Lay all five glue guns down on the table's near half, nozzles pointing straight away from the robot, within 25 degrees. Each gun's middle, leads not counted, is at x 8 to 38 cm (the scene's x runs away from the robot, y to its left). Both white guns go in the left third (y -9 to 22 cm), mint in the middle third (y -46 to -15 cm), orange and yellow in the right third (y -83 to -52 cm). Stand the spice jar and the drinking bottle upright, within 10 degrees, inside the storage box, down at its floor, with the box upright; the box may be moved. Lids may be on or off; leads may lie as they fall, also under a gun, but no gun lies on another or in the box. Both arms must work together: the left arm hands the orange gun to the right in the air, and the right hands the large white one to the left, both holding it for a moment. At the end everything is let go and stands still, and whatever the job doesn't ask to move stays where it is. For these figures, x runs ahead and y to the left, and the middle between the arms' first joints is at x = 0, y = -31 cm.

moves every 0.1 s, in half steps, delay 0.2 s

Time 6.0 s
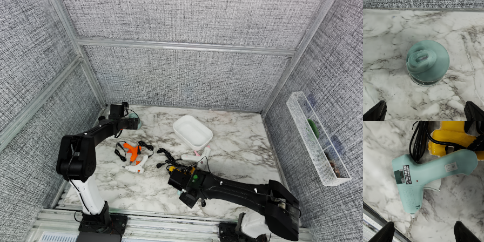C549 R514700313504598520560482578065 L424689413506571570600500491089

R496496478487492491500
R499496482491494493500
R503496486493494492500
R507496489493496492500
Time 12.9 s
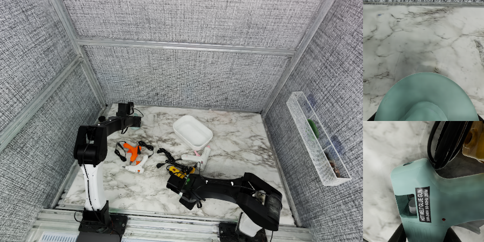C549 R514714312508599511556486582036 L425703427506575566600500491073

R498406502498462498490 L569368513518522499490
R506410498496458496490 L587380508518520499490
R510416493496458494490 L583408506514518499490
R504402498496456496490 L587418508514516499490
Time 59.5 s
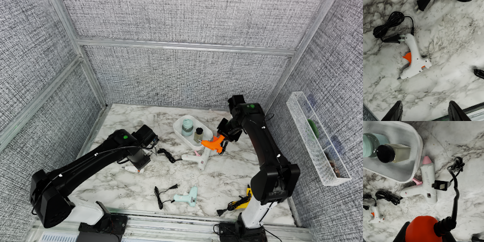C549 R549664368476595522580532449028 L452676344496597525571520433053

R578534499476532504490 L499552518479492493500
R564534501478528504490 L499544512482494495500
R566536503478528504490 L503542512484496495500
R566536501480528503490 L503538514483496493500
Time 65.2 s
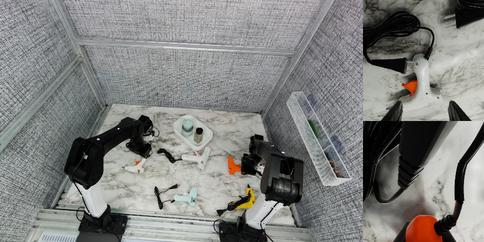C549 R586715348494600503472502404028 L448698363501600499587499451053

hold
R500498500500500502522
R500498500500500502522
R500498500500500502519
R499496510
R501494516508500501500
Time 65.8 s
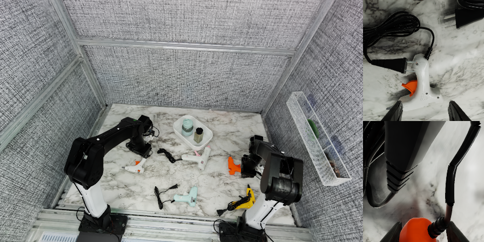C549 R586716346494600500472498404048 L448698363501600499587499451053

R501494516508500501500
R501468516508498501500 L496524500498494500500
R501442514510494501500 L494550500498490500500
R501428514514482497500 L494570500500488500496
R499422514522470494500 L496578506500490500500
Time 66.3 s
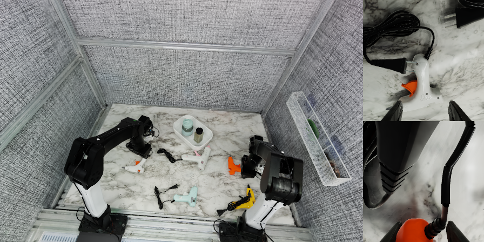C549 R586715346494600499473498404048 L448699362501600499587499451053

R487432511524460492500 L501568514502492500500
R476444506521454490500 L503560518
R454452501519450489500 L503550514
R440456496519448487500 L503542510
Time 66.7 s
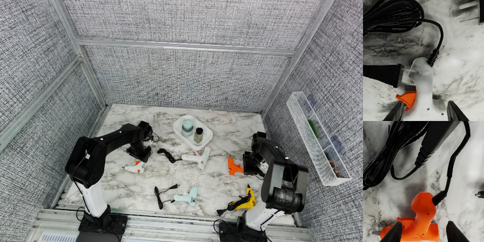C549 R586706347496600508485507401048 L447708361501600499589499454050

R429456495519452485500 L502538506
R426456497519456483500 L500534504
R448466500515468485500 L500530502
R454472499515470485506 L500528502
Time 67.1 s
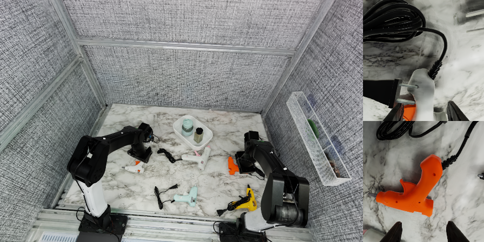C549 R575700346498599515513515402048 L447711362502600501589499455050

R456476499517468483506 L500526500
R448476500519462479507 L498526498
R438476504523458478500 L498524498
R442480506522458476506 L498524498494498502500
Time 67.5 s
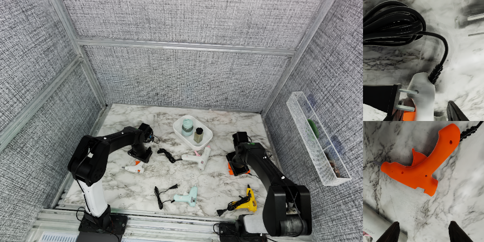C549 R565697345502598520533518407054 L448712363502600501589499455050

R445484510524460476505 L498522498494498502500
R443486514524460476507 L498522498494498502460
R441488516526462476500 L498518498496498502460
R439492516526462476500 L500510500498498500470
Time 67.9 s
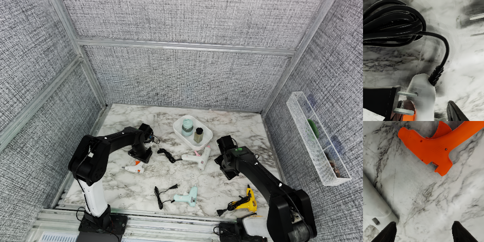C549 R554696342506596526557518420062 L448713363501600500589499455040

R439496516526462474500 L500508500498500500476
R439502516524462474500 L500508500498500500476
R439508518524464472500 L500508500498500500476
R459506519519476481500 L500506500
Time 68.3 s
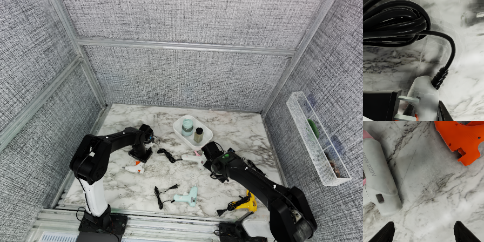C549 R543697341510593535576516437065 L447714363501600500589499455024

R463502521519480483500 L500508498
R465500520519482485500 L500508500
R461502519519480483500 L500506500
R467498516515484489500 L498508498
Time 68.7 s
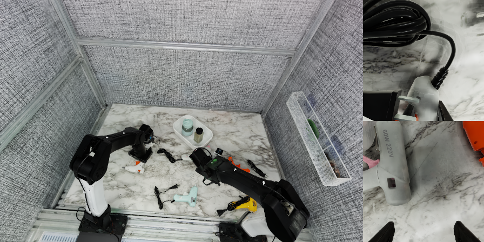C549 R535700341514590541587509451065 L447714363501600500589499455024

R473494518515488491500 L498508498
R477492518514490493500 L500508498
R473494516514490493500 L500506498
R473494516514490493500 L498506498
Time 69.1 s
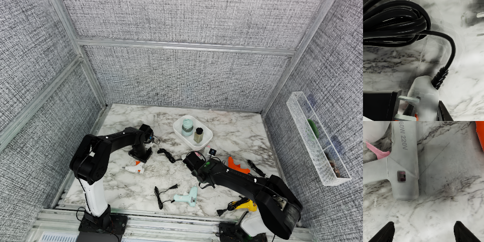C549 R531702341517588545592503460065 L447714363501600500589499455024

R473490518514492495500 L500508498
R471488520514492495500 L500508500
R471488520514492497500 L498508500
R473484522514494499500 L500506498
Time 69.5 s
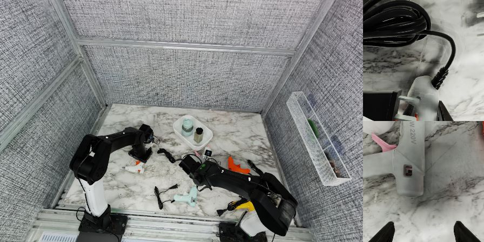C549 R529704340519586547594499465065 L447714363501600500589499455024

R477480522512496503500 L500506498
R481478521512500505500 L500506498
R481478521512500505500 L500506500
R481480521512500505500 L500508500
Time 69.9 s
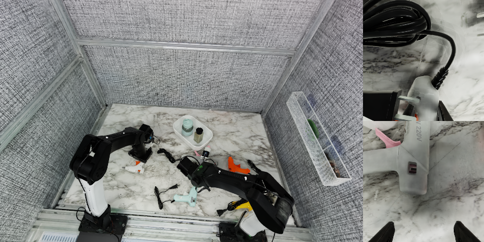C549 R528704340520585548595496468065 L447714363501600500589499455024

R481480521512500505500 L500506500
R485482517510500505500 L500506500
R491490511506500504500 L500506500
R496496504 L500506500
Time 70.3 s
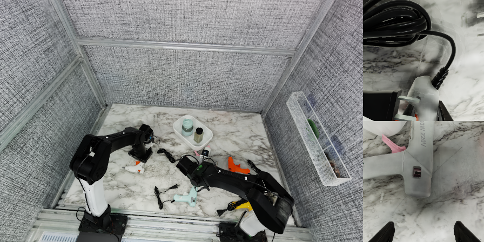C549 R526703342519584551595498468065 L447714363501600500589499455024

R498498502 L500506500
L500508500
L500508500
L500506500
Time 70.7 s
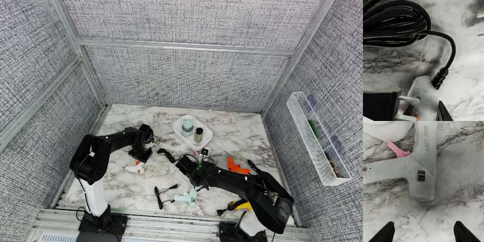C549 R526702343518583553595500468065 L447714363501600500589499455024

R503518514 L500478500
R508538530500496500500 L500450498498504500490
R511552537 L500420502500516500490
R516562535 L502394504502528500490
R514558523 L502388504504534498490
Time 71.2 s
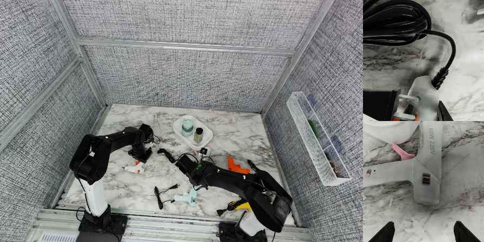C549 R525703346517582554595501470065 L447713362500600498589499455024

R509550517 L496380494504544498490
R509546513494496502500 L491380483504552498490
R509542509494498502500 L477390462502558498490
R510540503492498503500 L468400444502560498490
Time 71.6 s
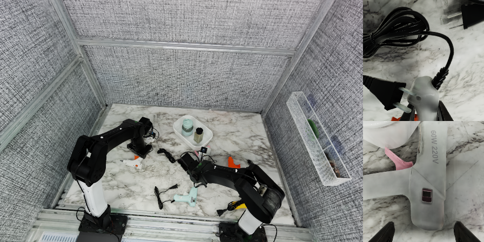C549 R527710351518582555595499470065 L448701364500600498582499443024

R508536497492498503500 L457422427502558498490
R510532495492498503500 L452442415502556500490
R510530493492500503500 L454464415500550500490
R511528489492500501500 L454474419500548500490
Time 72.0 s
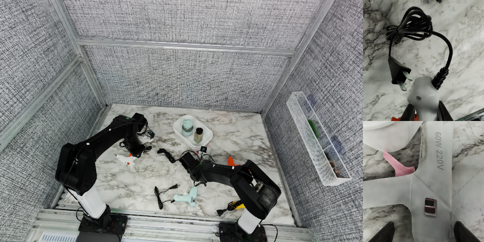C549 R527712354517581556596500471065 L443689357501600499566499425024

R511528487492500501500 L454480423502548500490
R511528487490500501500 L457484425504546500490
R511528487490500501500 L456484423504548500490
R513526487490500501500 L454484423504548500490
